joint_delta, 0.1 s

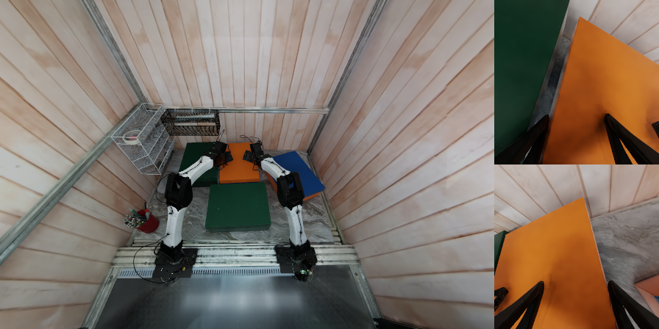R joints 23 127 106 -20 4 34, 571 -89 125, 72 20 -67, -9 -92 -37, 91. L joints -23 129 112 -33 -8 -43, 557 93 120, 65 -11 -75, 25 -90 35, 75. Camera -118 -50 874, 64 -1 -77, -1 -100 0

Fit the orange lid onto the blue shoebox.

R506499488524483505500 L494499492530511495499
